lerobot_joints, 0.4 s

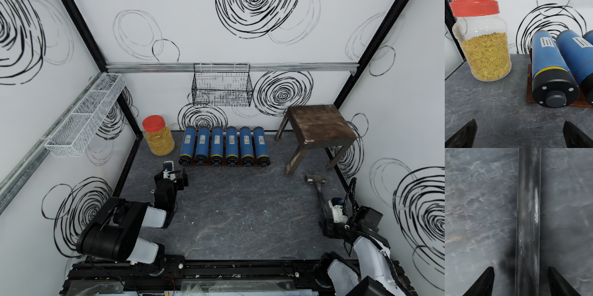R joints -38 50 18 -33 -18 -33, 179 -378 25, 49 -1 -87, 0 -100 1, 60. L joints -7 86 11 60 -15 -1, 355 306 102, 96 15 -23, 14 -99 -4, 93. Camera -74 57 798, 64 3 -77, 5 -100 0
{"right_j1.pos": -37.6, "right_j2.pos": 50.4, "right_j3.pos": 17.7, "right_j4.pos": -33.3, "right_j5.pos": -17.7, "right_j6.pos": -33.1, "right_grip.pos": 64, "left_j1.pos": -6.9, "left_j2.pos": 85.6, "left_j3.pos": 10.9, "left_j4.pos": 60.5, "left_j5.pos": -15.3, "left_j6.pos": -1.3, "left_grip.pos": 100}

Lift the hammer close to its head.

{"right_j1.pos": -31.8, "right_j2.pos": 53.3, "right_j3.pos": 23.5, "right_j4.pos": -33.4, "right_j5.pos": -16.2, "right_j6.pos": -26.9, "right_grip.pos": 64, "left_j1.pos": -6.9, "left_j2.pos": 85.6, "left_j3.pos": 10.9, "left_j4.pos": 60.5, "left_j5.pos": -15.3, "left_j6.pos": -1.3, "left_grip.pos": 100}
